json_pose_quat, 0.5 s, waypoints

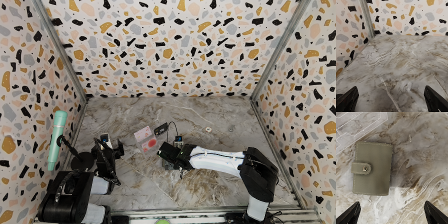R 249 -18 74, 42 -3 -91, 0 -100 4, 91. L 338 332 114, 94 25 -25, 24 -97 -6, 92. Camera -129 60 893, 65 -3 -76, -3 -100 2
{"right": {"position": [0.249, -0.018, 0.074], "rotation": [0.018, 0.977, 0.004, 0.214], "gripper": 0.091}, "left": {"position": [0.338, 0.332, 0.114], "rotation": [0.097, -0.788, -0.078, -0.603], "gripper": 0.092}}

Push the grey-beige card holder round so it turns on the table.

{"right": {"position": [0.245, 0.028, 0.057], "rotation": [0.023, 0.966, -0.043, 0.253], "gripper": 0.092}}
